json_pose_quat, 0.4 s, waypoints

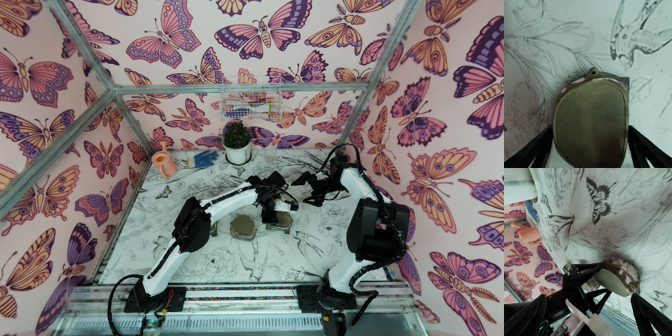R 355 -250 140, 19 70 -69, -47 -55 -69, 95. L 292 -153 49, -9 -41 -91, -98 19 1, 83. Camera -49 -48 798, 64 0 -77, -1 -100 -1
{"right": {"position": [0.355, -0.250, 0.140], "rotation": [0.394, -0.881, 0.262, 0.010], "gripper": 0.095}, "left": {"position": [0.292, -0.153, 0.049], "rotation": [0.168, 0.622, -0.753, 0.133], "gripper": 0.083}}

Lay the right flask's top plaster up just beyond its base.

{"right": {"rotation": [0.394, -0.881, 0.261, 0.009]}, "left": {"position": [0.294, -0.158, 0.085], "rotation": [0.169, 0.620, -0.751, 0.154], "gripper": 0.060}}
